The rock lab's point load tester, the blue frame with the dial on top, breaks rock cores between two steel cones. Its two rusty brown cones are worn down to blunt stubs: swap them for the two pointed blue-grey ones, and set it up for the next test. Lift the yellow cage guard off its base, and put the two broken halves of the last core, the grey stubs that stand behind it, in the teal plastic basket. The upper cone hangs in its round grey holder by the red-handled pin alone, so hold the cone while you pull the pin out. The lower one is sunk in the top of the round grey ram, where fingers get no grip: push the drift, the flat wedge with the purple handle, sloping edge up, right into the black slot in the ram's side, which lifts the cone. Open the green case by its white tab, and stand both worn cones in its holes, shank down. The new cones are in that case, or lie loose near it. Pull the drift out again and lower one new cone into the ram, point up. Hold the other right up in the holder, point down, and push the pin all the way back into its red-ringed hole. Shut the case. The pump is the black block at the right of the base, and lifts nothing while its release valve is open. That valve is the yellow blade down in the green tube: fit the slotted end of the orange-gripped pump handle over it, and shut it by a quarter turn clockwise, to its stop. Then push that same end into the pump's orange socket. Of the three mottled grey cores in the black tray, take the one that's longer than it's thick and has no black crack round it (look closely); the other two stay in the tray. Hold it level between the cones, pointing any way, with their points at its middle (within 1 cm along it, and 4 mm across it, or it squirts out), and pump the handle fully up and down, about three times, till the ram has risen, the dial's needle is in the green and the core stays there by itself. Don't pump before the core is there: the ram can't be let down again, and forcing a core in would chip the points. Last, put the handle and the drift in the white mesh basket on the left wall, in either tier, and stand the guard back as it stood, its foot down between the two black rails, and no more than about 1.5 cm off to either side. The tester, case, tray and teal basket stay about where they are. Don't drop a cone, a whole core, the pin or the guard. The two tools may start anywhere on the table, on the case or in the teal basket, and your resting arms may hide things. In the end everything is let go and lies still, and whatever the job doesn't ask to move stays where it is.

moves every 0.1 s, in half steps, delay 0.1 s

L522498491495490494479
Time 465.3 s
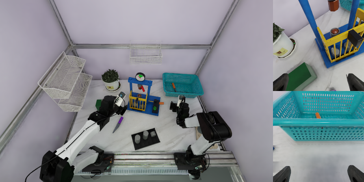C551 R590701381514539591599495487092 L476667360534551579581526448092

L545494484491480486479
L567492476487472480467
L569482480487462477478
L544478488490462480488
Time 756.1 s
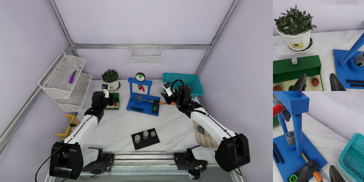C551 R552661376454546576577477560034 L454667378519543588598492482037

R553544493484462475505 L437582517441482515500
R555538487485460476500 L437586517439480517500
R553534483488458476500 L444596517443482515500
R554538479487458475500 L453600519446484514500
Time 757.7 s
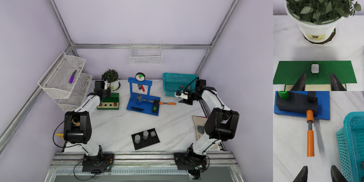C551 R587685375455582535519471594039 L441684396501569572600499500037

R489522481491494498500 L496528479486500502500
R484524485490496500500 L498516486492500501500
R481526485490496500500 L500510490
R480532487489498501500 L501506496
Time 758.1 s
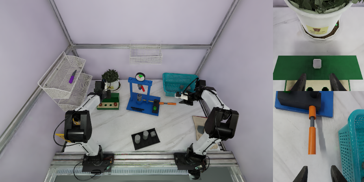C551 R588686375457584534516470594039 L440687394500573568600500500037

R475534486489496501500 L501504498
R475534486490498503500
R479528484490498503500
R482522484490500503500
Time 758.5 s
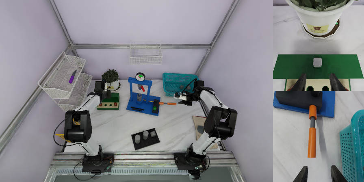C551 R587689376457584533515470594039 L440688394500574567600500500037

R485516483490500503500
R485516483490500503500
R485516481488500503500
R483516479488500503500
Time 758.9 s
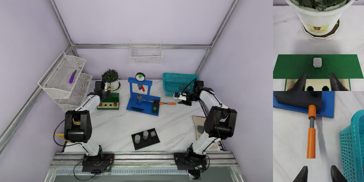C551 R587689376457584534515470594039 L440688394500574567600500500037

R486514482488500503500
R491512483490500503500
R497508488493500502500
R499504492
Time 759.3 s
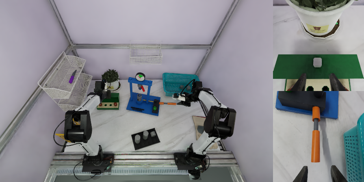C551 R585691375456585530515474595039 L440688394500574567600500500037

hold
hold
hold
hold
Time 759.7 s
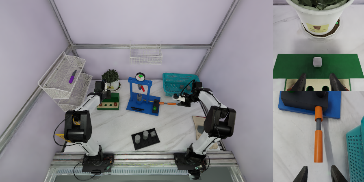C551 R585692374456585529515475596039 L440688394500574567600500500037

hold
L500510510
L498520519
L499520517
L500516520
L499504522
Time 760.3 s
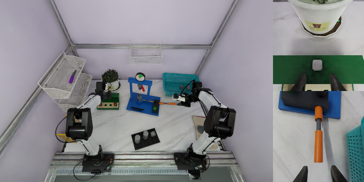C551 R585692374456585529515475596039 L440692395500575566600500500037

L499502524
L499498522
L499494522
L499492524
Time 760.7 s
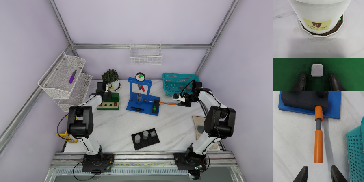C551 R585692374456585529515475596039 L440695397500575566600500500037

L499496524
L499498524
L499498517
L499496512
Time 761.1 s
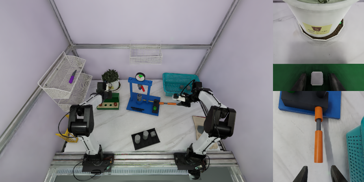C551 R585692374456585529515475596039 L440696399500574567600500500037

L498496506
L499496504
L499496504
L499496504
L499496504
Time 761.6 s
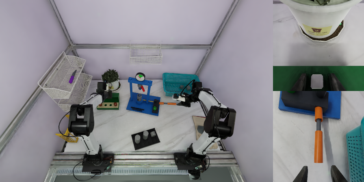C551 R585692374455585529515475596039 L440696400500574568600500500037

L499496502
L500496500
L500496500
L500496500
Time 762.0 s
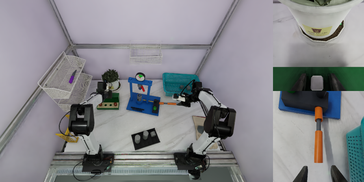C551 R585692374455585529515475596039 L440696400500574567600500500037

L499496502
L499496502
L499496502
L499496502
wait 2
L500496500500500500495
L500498500500500500495
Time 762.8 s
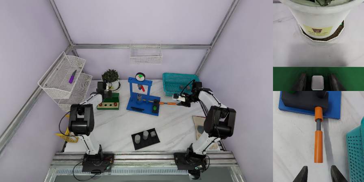C551 R585692374455585529515475596039 L440696400499574567600500501036

L500498500500500500495
L500498500500500500495
L500500500500500500495
L500500500500500500495
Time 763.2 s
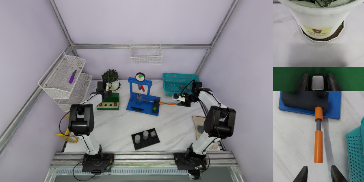C551 R585692374455585529515475596039 L440696400499574567600500501029

L500500500500500500495
L500500500500500500495
L500500500500500500495
L500500500500500500495
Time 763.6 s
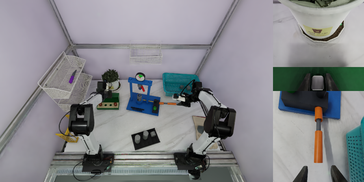C551 R585692374455585529515475596039 L440696400499574567600500501022

L500500500500500500495
L500500500500500500495
L500500500500500500495
L500498500500500500495
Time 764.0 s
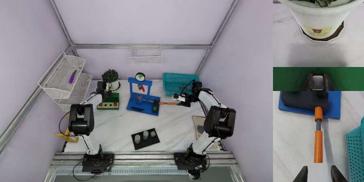C551 R585692374455585529515475596039 L439696400499574567600500501016

L500500500500500500495
L500500500500500500495
L500500500500500500509
hold
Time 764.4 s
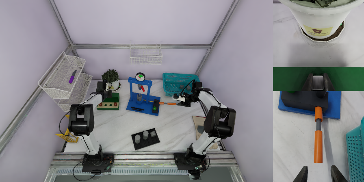C551 R585692374455585529515475596039 L439696400499574567600500501016

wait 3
L502470491507500500500
L502438481516500499500
L502438471517500501500
L502440464517500501500
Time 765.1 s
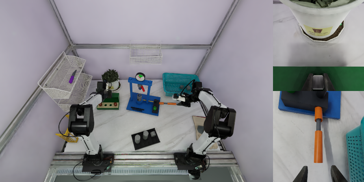C551 R585692374455585529515475596039 L439695400499574567600500501016

L502452468517500501500
L502462471517500501500
L502470471517500501500
L502474471516500499500
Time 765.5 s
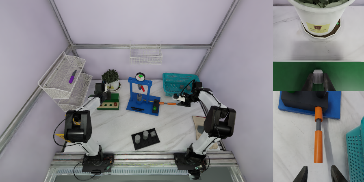C551 R585692374455585529515475596039 L439690394500572570600500501016

L502480471514500501500
L503484470514502501500
L502488468514500501500
L503490467513500500500
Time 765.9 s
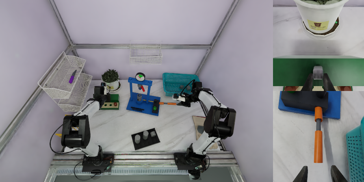C551 R585692374455585529515475596039 L439689388500569573600500501016

L502496468512500501500
L503500470512500501500
L502506471512500501500
L502508471512500501500
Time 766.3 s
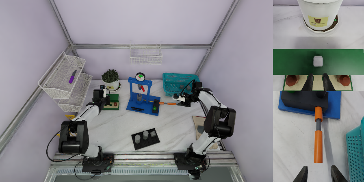C551 R585692374455585529515475596039 L440689383500566575600500501015

L502508474512500501500
L502506474513500500500
L503508477513500500500
L503510477514500501500
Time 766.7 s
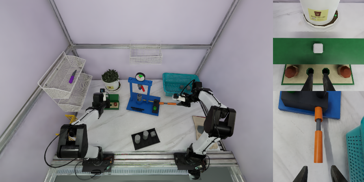C551 R585692374455585529515475596039 L440692378500565576600500501015

L503512480514500501500
L503514480514500501500
L502514484514500501500
L501512486514500501500
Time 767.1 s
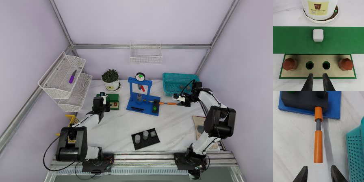C551 R585692374455585529515475596039 L440697374500563577600500501015

L501520488512500501500
L502524491507500500500
L503526492504500501500
L503530492
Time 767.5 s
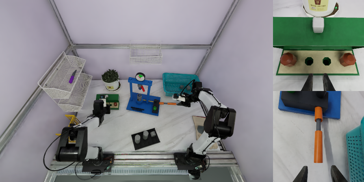C551 R585692374455585529515475596039 L440700372500562579600499501015

L503530490499500502500
L502526491
L502522491
L501524488
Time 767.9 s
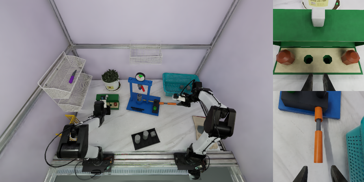C551 R585692374455585529515475596039 L440703372500562578600499501015

L501528486
L500526487
L502518491
L502512494
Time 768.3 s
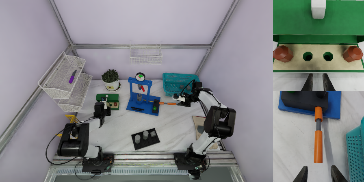C551 R585692374455585529515475596039 L440706371500563578600499501015

L502508494
L500510493
L502512491
L502512491
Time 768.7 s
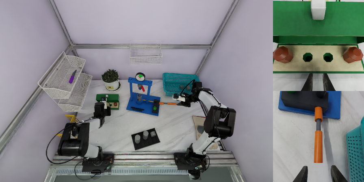C551 R585692374455585529515475596039 L440706371500562579600499501015

L502510491
L500504497
L500500500
hold
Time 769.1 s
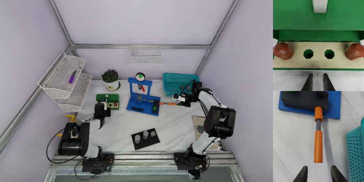C551 R585692374455585529515475596039 L439707370499562578600500501015

hold
hold
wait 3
L501452498503502500500
L501402498
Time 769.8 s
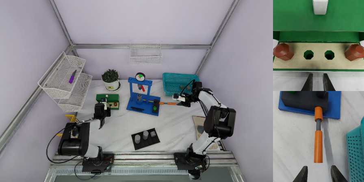C551 R585692374455585529515475596039 L439707370499562579600500502015

L502384517488502499514
L505388539473502499507
L505428559448502498513
L503468558430502499507
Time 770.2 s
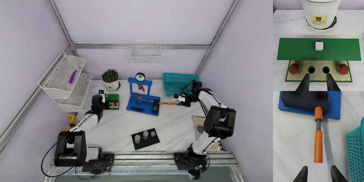C551 R585692374455585529515475596039 L439686378499560580600500501026

L504514538433502499507
L504536511446502499500
L502548484458502498500
L504542485471502498500
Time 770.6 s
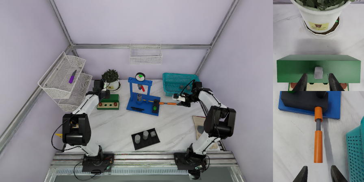C551 R585691374455585529515475596039 L439685389499578563600501501033

L502524497487502497500
L504510505494502498500
L502502507
L501502511
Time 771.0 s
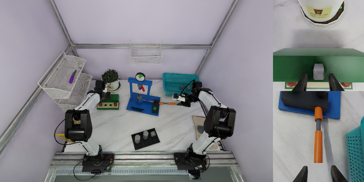C551 R585691374455585529515475596039 L439691388499583555600501501033

L502500514
L502500517
L503498520
L502492517
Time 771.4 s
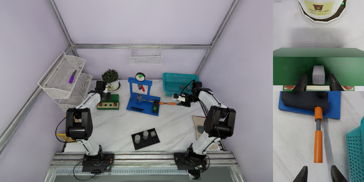C551 R585691374455585529515475596039 L439694389499584554600501501033

L502490514
L503490512
L501490511
L503490510
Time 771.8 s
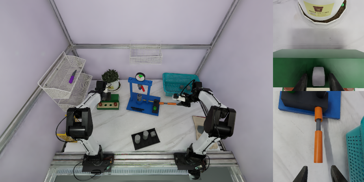C551 R585691374455585529515475596039 L439694389499584554600501501033

L503490510
L501490508
L502492504
L502494501
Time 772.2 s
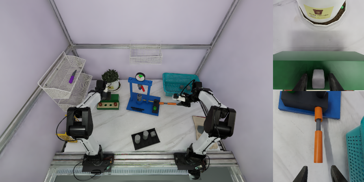C551 R585691374455585529515475596039 L439693391499583555600501501033

hold
hold
L500502497
L498502496
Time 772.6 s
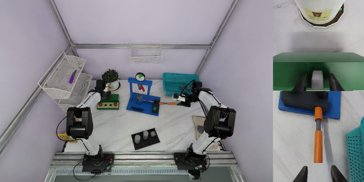C551 R585691374455585529515475596039 L440692391500583556600500500033

hold
hold
hold
hold
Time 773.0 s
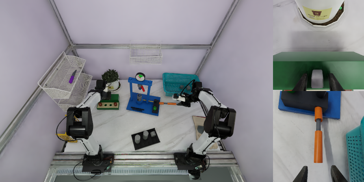C551 R585691374455585529515475596039 L440693391500584555600500500033

hold
L500500500500500500495
L500500500500500500495
L500500500500500500495
L500500500500500500495
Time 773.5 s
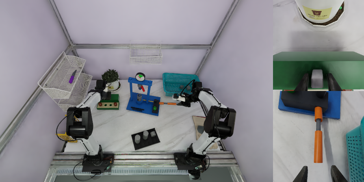C551 R585691374455585529515475596039 L440693391500584555600500500029

L500500500500500500495
L500500500500500500495
L500500500500500500495
L500500500500500500495
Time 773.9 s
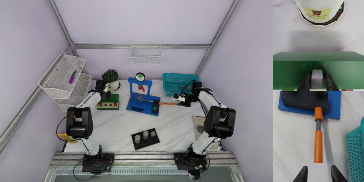C551 R585691374455585529515475596039 L440693391500584555600500500022

L500500500500500500495
L500500500500500500495
L500500500500500500495
L500500500500500500495
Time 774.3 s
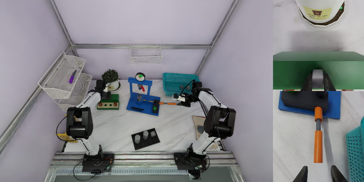C551 R585691374455585529515475596039 L440693391499584555600501500016

L500500500500500500495
L500500500500500500495
L500500500500500500509
hold
